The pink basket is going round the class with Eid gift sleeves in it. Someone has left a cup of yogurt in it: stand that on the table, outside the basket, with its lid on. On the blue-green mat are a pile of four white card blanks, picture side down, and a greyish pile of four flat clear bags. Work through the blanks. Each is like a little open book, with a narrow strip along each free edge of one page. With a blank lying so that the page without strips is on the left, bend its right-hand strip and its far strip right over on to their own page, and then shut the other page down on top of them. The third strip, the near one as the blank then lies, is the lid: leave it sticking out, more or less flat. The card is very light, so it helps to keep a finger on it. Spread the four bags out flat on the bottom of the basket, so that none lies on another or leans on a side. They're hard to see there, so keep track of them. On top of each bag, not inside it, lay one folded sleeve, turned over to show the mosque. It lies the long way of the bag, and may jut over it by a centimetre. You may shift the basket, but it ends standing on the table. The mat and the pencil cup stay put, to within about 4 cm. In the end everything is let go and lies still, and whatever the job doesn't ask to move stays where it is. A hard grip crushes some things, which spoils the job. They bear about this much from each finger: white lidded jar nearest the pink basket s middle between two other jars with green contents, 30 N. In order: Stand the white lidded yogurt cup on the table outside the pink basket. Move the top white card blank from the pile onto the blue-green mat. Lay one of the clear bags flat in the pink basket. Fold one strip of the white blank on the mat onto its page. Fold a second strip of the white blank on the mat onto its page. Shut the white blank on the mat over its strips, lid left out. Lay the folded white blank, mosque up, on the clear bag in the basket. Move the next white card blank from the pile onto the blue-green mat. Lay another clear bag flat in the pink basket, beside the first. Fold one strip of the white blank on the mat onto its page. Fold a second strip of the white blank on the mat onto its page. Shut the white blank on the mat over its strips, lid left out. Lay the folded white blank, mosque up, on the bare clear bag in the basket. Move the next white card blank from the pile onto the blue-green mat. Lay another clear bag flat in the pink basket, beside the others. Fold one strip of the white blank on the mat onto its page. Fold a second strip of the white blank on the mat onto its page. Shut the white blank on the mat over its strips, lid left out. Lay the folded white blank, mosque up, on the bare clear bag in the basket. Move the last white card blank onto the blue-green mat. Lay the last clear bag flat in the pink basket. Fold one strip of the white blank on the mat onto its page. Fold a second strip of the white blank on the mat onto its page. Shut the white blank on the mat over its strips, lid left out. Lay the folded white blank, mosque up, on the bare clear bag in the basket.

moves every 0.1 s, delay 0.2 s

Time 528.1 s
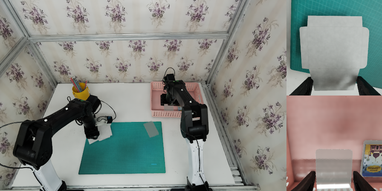C550 R538712408502597526600499496060 L432710358499600498527499404068

R500503507506500501500 L536491481501526500500
R500506504504500501500 L537491481501527500500
R500507503503500501500 L537492481501527500500
R500507503 L536494481500527500500
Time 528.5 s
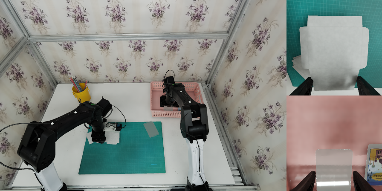C550 R538715409502596529600499496060 L442709353499600499505499400068

R500509502 L536495481499527500500
R500512501 L535498480499527501500
R500511499 L523502484498519502500
R500510499 L520504484497518503500
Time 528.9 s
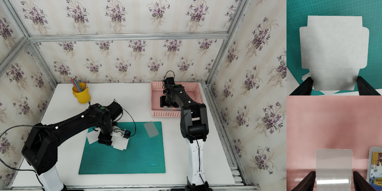C550 R537716410502595531600500496060 L455706348501600502478502402068

R500510499 L518504486497516503500
R500509499 L520503487498517502500
R500509498 L514503487498513502500
R501508498 L511503488498511502500
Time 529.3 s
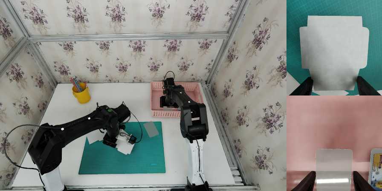C550 R537717411502595532600500496060 L463706345501600501462502408068

R500507498 L509503489497510502500
R501508498 L510503490497510502500
R500508498 L510503489497510502500
R500508498 L509503489498509502500
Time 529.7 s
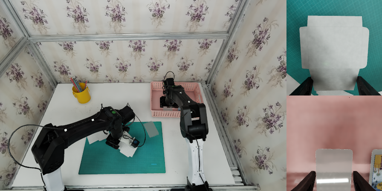C550 R537718411502595532600500496060 L467706344501600501453502412068

R500506498 L508504489498508502500
R500505498 L508504489498508502500
R500505498 L507504490497508503500
R500505498 L504504492497506503500
